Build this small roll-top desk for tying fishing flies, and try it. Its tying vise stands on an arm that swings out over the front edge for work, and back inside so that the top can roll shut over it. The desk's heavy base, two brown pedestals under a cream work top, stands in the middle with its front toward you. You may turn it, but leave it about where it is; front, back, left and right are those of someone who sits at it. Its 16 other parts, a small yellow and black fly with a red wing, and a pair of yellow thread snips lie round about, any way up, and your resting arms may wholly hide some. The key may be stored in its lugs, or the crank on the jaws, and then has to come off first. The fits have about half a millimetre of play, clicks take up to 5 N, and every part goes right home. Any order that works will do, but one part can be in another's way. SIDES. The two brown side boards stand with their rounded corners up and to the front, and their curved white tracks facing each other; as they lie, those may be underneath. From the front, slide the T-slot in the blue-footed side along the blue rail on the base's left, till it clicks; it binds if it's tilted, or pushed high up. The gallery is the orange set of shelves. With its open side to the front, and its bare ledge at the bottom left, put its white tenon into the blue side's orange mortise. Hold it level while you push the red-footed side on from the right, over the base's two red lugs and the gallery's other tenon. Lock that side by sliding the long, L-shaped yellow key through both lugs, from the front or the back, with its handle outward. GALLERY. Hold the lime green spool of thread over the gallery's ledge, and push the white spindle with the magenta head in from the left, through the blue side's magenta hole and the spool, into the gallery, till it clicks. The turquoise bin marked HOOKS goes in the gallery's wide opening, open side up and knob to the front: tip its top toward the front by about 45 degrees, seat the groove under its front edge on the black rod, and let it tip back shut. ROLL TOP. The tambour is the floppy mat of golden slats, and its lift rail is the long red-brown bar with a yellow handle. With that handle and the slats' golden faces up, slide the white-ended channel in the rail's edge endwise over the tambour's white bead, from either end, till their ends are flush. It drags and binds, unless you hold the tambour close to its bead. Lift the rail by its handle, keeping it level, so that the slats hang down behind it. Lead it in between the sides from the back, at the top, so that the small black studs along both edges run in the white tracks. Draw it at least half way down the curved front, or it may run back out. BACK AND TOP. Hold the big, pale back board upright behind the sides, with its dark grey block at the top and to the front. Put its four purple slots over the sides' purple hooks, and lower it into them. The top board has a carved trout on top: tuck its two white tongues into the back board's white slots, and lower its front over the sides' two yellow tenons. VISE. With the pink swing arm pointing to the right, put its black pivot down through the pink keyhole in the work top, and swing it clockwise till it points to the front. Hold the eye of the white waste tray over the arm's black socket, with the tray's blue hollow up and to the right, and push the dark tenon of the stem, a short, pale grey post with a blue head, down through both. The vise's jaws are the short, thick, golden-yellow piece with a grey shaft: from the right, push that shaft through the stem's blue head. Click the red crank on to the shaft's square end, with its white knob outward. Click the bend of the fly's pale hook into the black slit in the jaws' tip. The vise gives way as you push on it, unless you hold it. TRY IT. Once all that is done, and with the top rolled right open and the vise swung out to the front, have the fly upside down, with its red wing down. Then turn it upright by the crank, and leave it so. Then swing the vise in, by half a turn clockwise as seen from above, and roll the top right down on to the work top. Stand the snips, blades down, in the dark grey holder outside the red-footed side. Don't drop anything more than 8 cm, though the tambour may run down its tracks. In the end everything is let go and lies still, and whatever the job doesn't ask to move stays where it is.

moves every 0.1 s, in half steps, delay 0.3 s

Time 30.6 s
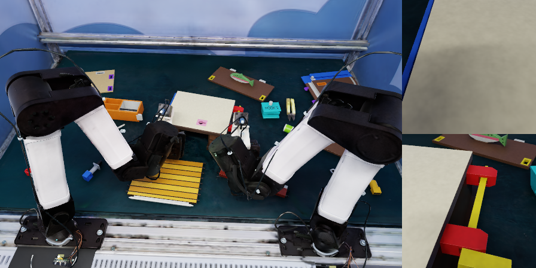C548 R530656389501532595600501498000 L483664401516538591598505480068

R503502506 L506500500
R503502503 L506500500
hold
hold
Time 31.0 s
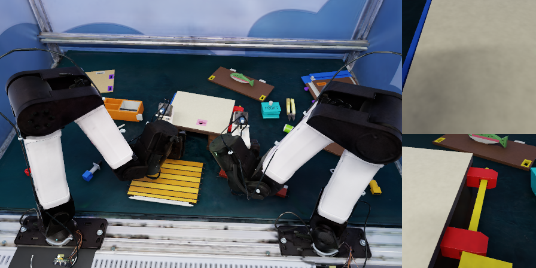C548 R530655390502532595600501498000 L484663401518537591598504479068

hold
L500500500500500500460
L500500500500500500460
L500500500500500500460
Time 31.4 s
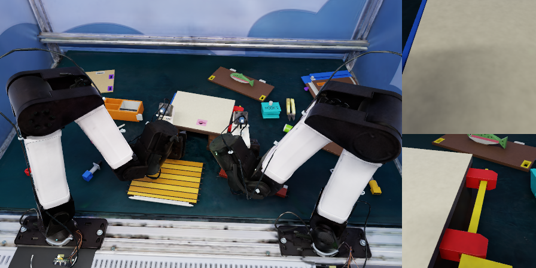C548 R530655390502532595600501498000 L484663401519537591598503478068

L499500501500500500460
L499500501500500500460
hold
hold
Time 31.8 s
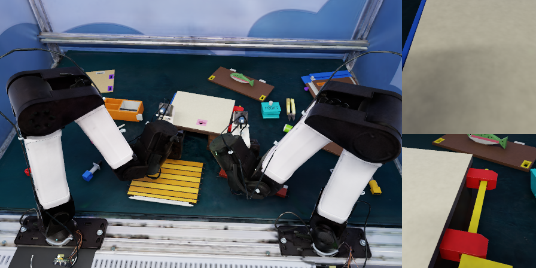C548 R530655390502531595600501498000 L484663401519537591598503478050

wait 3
R504502501 L501500496500498500490
R507500504500498500500 L504500493
R507500507500496500500 L504500490500494500490
R507500507500494500500 L502500489500492500490
R509496511501494501500 L505500486500490500490
R509494511501494501500 L505500483500490500490
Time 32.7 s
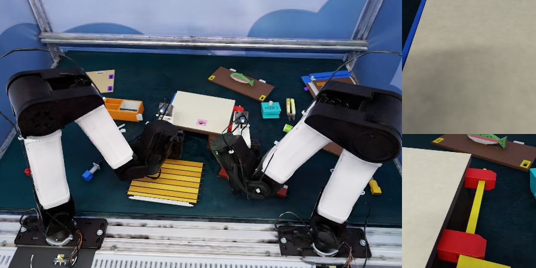C548 R531656390501532595600501498000 L484663401519537591598503478050

R511492512503492500500 L505500483500488500490
R509490514504492501500 L506500481500488500490
R509488514504490501500 L505498480501486501490
R506486514504490504500 L505498480501486501490
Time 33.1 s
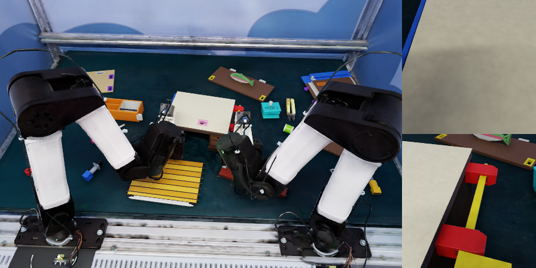C548 R532657391498533594600500502000 L485663400517538591598503481050

R505484515504490504500 L505498480501486501490
R505482515504488504500 L505498480501486501490
R504482517507488504500 L505498480501484501490
R502480515507488504500 L503498479501484501490
